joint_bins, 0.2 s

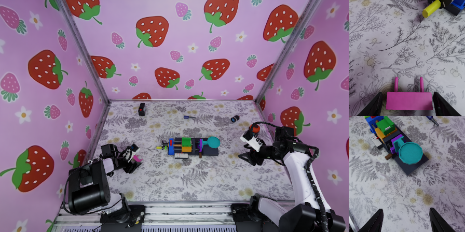R joints -18 61 52 -63 -39 -63, 231 -272 182, 42 52 -74, 77 -63 -1, 63. L joints 19 83 24 -8 39 57, 267 286 20, 49 -50 -72, -72 -69 -1, 68. Camera -123 66 883, 64 0 -77, -1 -100 0

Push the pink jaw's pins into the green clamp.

128 128 128 128 128 128 174 128 127 128 128 127 128 178
